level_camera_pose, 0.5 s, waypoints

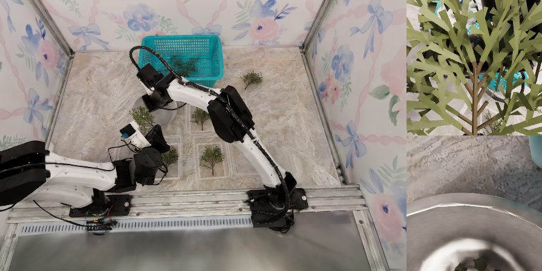R -205 796 558, -39 87 30, 80 16 59, 24. L -156 693 386, 7 16 98, 78 -63 5, 7. Camera 838, 0 89 46, 100 0 0
R449699389461587530580516559024 L461673347507516598578437505007

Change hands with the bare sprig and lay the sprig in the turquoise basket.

R452671386442577526559518579032 L461673347507516598578437505000
